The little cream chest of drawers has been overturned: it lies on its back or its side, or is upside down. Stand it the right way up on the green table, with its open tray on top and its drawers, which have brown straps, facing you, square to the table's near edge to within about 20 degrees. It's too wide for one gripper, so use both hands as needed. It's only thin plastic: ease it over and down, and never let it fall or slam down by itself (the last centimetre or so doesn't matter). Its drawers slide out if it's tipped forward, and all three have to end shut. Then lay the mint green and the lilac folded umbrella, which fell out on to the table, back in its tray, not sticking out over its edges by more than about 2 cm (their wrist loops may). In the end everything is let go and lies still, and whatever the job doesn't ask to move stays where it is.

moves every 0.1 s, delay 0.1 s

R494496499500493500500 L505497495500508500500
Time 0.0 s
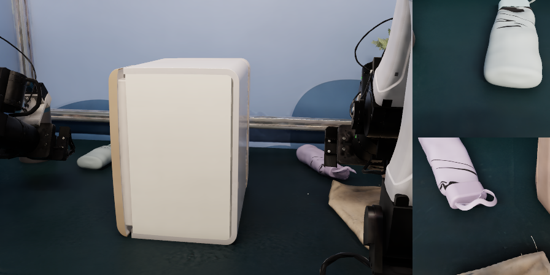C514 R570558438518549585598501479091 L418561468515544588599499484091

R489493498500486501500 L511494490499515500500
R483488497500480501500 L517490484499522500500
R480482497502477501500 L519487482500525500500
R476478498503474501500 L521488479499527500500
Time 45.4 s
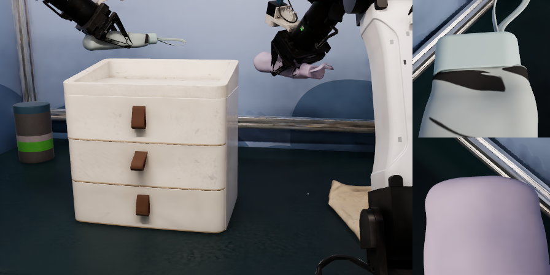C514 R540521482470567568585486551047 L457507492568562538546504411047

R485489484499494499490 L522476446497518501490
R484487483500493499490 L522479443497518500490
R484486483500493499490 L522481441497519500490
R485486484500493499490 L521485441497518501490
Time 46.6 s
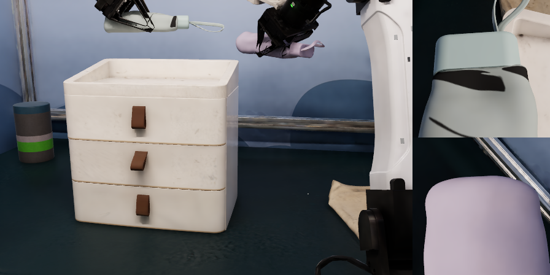C514 R530510474463565566576480562047 L476501455576565503499505400047

R485490483499493500490 L515520453493519501490
R482488481499492499490 L510521465494514500490
R480488479499492499490 L504525473494509499490
R478487477499491499490 L500527481495505499490
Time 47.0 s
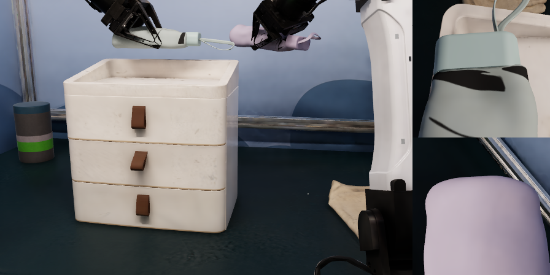C514 R526507470460565565572479566047 L480509446574567489485501401047

R477487476499491500490 L501524485497504498490
R478488476498491500490 L503515488499504497490
R478490476498491500490 L503510488499504497490
R478491475497491500490 L503507488498503497490
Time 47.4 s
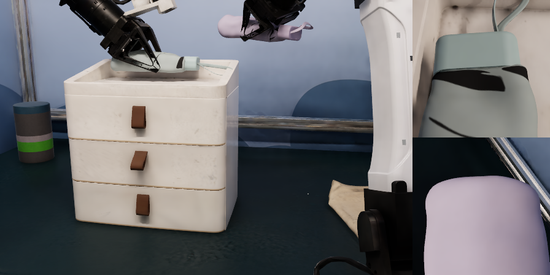C514 R520502466455564562566477571047 L480518445573567488484500401047

R477493474497491500490 L502509488497503498490
R477494474497491500490 L502508488496503499521
R477494474496491500490 L501505488496503499521
R477496474496491500490 L496491488496503500518
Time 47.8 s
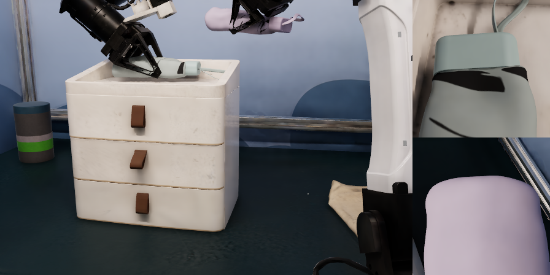C514 R514499460451565559561477576047 L480519445575565488483502401058

R478497475496491500490 L489482489495502501500
R478500474495491500490 L484473488494502502500
R478500473494491500490 L480471488492502503500
R479500475494492500490 L467487487490497504500
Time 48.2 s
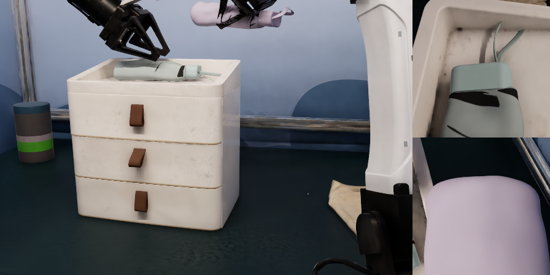C514 R507497455447565554555477581047 L479509446577563492482509402067

R480501476494493500490 L458505485487493505500
R484502478495494500490 L456518485485491506500
R485504478494494500490 L455512484487489505500
R485504478494494501490 L456506485490489503500
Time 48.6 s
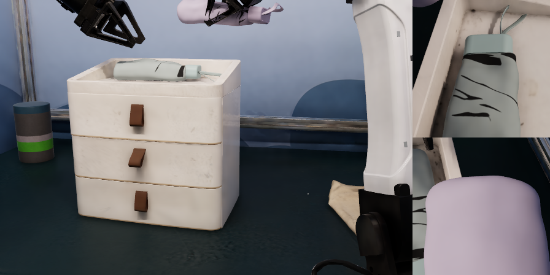C514 R502496450444567549549479584047 L468506448577563498491507401067

R485505479494494501490 L458507486490489503500
R483505479494493501490 L457508487490488502500
R483506479493493500490 L458510487489488502500
R484507479493494500490 L460511487489489502500
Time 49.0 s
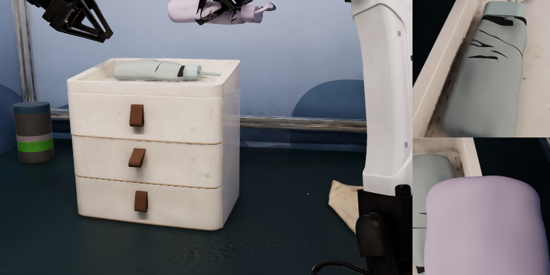C514 R498496447442567545546481587047 L454504448577563510506508401067

R484507479493493500490 L460510487489489501500
R483510480493493500490 L460510486489489501500
R485510481493494500490 L463511485488489500500
R482511480492493500490 L478511483488494500500
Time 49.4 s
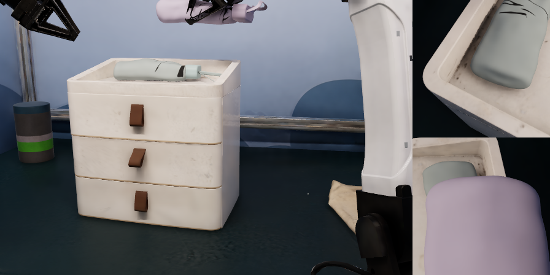C514 R493496443440568541541483590047 L439503450574563523522509403067

R480512478491492500490 L492512482488499499500
R478515476490492500490 L501513482488502499500
R477516477490491500490 L502513483488502499500
R477520478489491500490 L502513484488502499500
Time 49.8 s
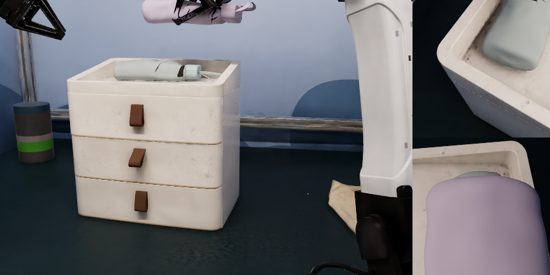C514 R487496438437569535535485593047 L435502450573563526526509404067

R477522479488491500490 L502513484489501499500
R477525480487492500490 L501511486490501499500
R476529481486492500490 L501508489492501500500
R476533483485491499490 L501503492495501500500
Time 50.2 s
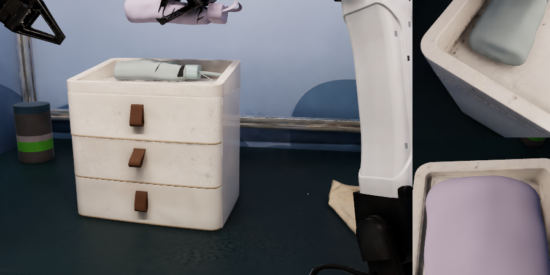C514 R481496433433569528528488595047 L435505447574564521525503403067

R475538484484491499490 L501502496497500500500
R482546489485494498490
R489551491487496498490
R494552494489498498490
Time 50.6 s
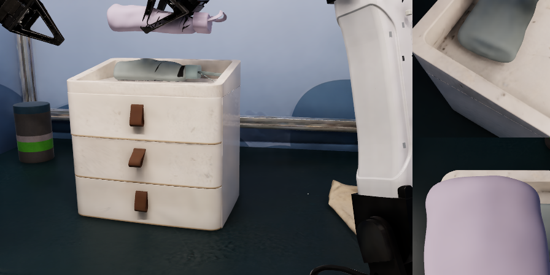C514 R475502430431570519521494598047 L435505446574565519525499403067

R497545495493499499490
R497528495497499501490
R497517494
R497511494
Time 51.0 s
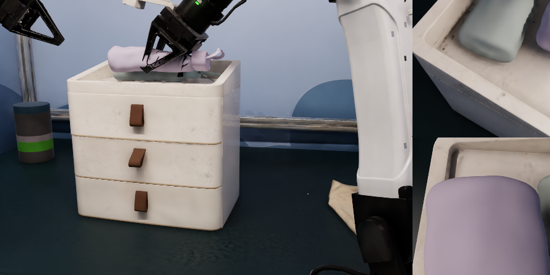C514 R475516430433573514521500598047 L435505446574565519525499403067

R498513493498499501490
R498514492496499501521
R499513492495499500521
R499510491495499500517
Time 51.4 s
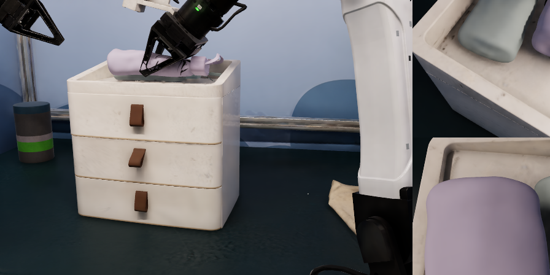C514 R474517431432571517520496598058 L435505446574565519525499403067

R501513489493499499500
R502517489492499497500
R502519488491499497500
R507508488491500496500
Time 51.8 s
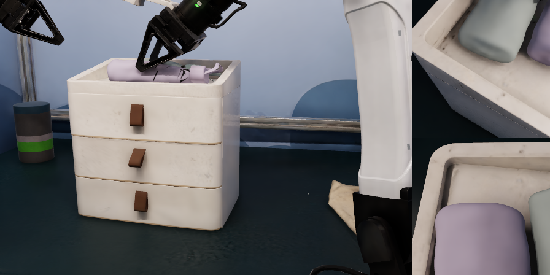C514 R474515431430569518520495598067 L435505446574565519525499403067

R512494489492500497500
R514479492495500498500
R514472495
R513480496497500498500
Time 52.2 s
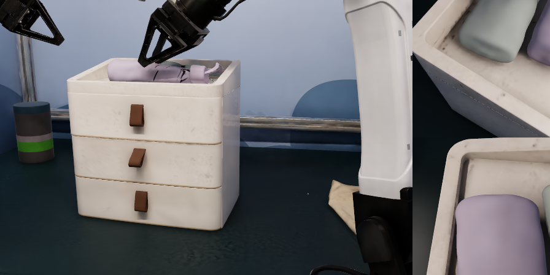C514 R475511428431570515519499598067 L435505446574565519525499403067

R516493496496499500500
R516501496496499502500
R517504497497499503500
R514502495499499504500
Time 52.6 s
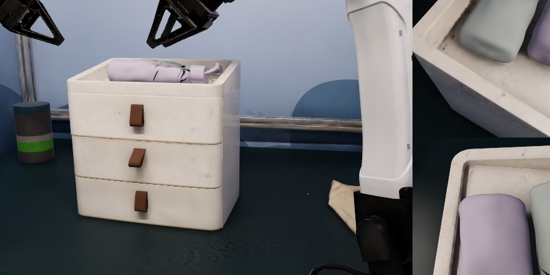C514 R479506427429569514520501598067 L435505446574565518525499403067

R511497495501499505500
R509495497502499506500
R509495499502499506500
R509496501502499505500
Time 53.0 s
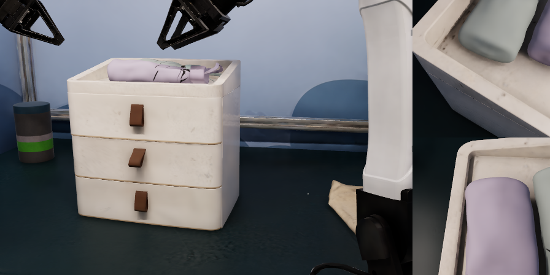C514 R483506425426566513520503598067 L435505446574565518525499403067

R506497501502499504500
R503498501502499502500
hold
R502500501
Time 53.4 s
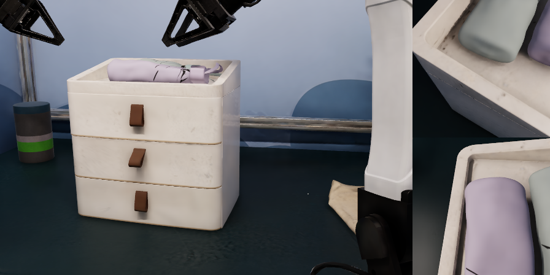C514 R485505425424563514520502598067 L435505446574565518525499403067

R502501501
R502501501
R502501501
R502501501
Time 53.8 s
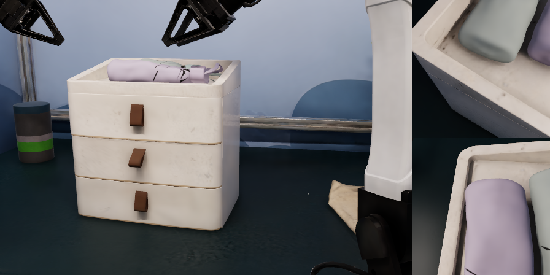C514 R485505426424563514519502598067 L435506446574565518525499403067

hold
hold
hold
hold
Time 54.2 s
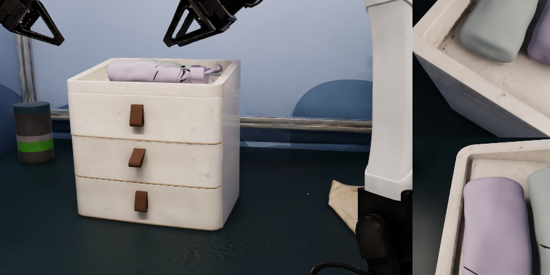C514 R485505426424563514519501598067 L435506446574565518525499403067

hold
hold
hold
hold
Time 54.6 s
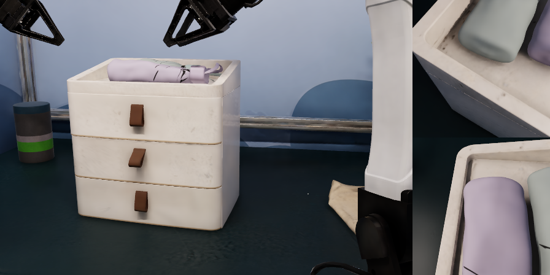C514 R485505426424563514519501598067 L435506446574565518525499403067

hold
hold
hold
hold
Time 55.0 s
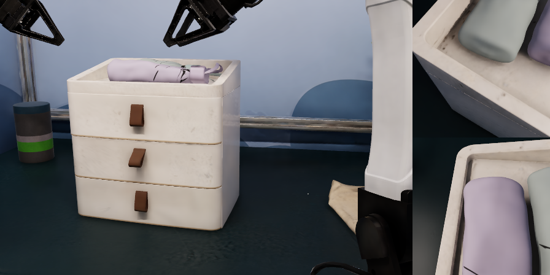C514 R485505426424563514519501598067 L435506446574565518525499403067

hold
hold
hold
hold
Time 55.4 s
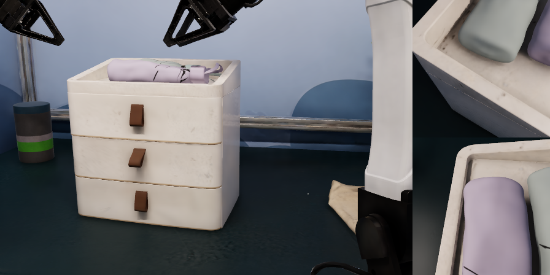C514 R485505426424563514519501598067 L435506446574565518525499403067

done
